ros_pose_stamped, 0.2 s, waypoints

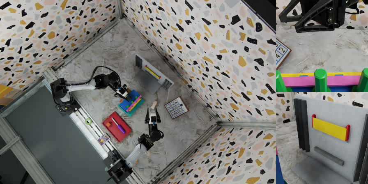R 415 -167 235, 62 78 -9, 78 -62 0, 47. L 346 -13 237, 12 -97 -22, -99 -12 2, 22. Camera 289 -169 1508, 10 12 -99, 76 -65 0
right_pose: {position: {x: 0.4147, y: -0.1668, z: 0.2350}, orientation: {x: -0.663, y: -0.320, z: -0.609, w: 0.294}}
right_gripper: {position: 0.0471}
left_pose: {position: {x: 0.3459, y: -0.0131, z: 0.2371}, orientation: {x: 0.590, y: -0.514, z: 0.463, w: 0.417}}
left_gripper: {position: 0.0220}

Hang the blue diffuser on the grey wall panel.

right_pose: {position: {x: 0.4147, y: -0.1668, z: 0.2351}, orientation: {x: -0.663, y: -0.321, z: -0.609, w: 0.293}}
right_gripper: {position: 0.0479}
left_pose: {position: {x: 0.3415, y: -0.0121, z: 0.2855}, orientation: {x: 0.572, y: -0.521, z: 0.475, w: 0.419}}
left_gripper: {position: 0.0000}
